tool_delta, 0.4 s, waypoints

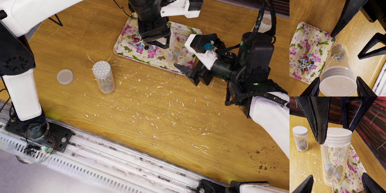R 112 538 381, -72 31 62, 53 -33 78, 82. L 47 494 405, 40 92 2, 6 -1 -100, 56. Camera 735, 0 91 42, 100 0 0

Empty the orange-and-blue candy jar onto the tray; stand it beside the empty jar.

R510512521496502499501 L514498477502512502459
